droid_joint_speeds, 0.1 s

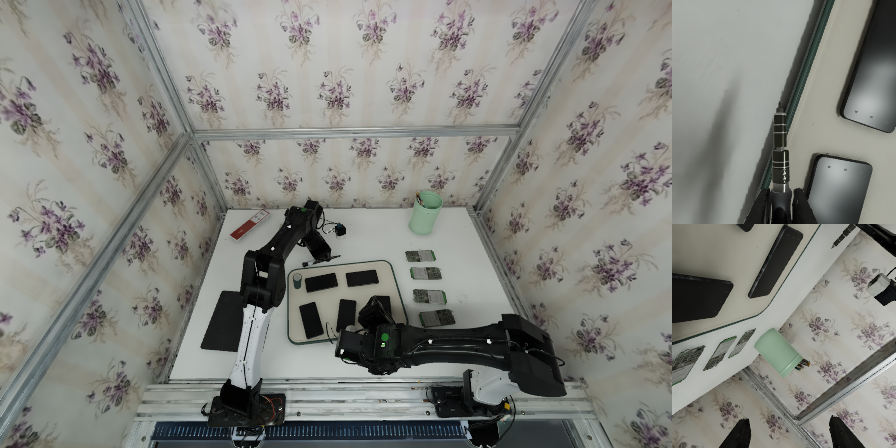R joints 75 90 59 -50 64 -51, 215 -64 166, 89 -16 -43, 43 59 68, 46. L joints -19 140 126 -69 22 43, 454 83 67, -1 -38 -92, -89 -41 18, 12. Camera -123 60 899, 67 -2 -75, -4 -100 -1

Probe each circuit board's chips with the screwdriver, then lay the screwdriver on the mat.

[0.00, 0.00, 0.00, 0.00, 0.00, 0.00, 0.50, -0.17, -0.17, -0.23, 0.02, -0.04, -0.87, 1.00]
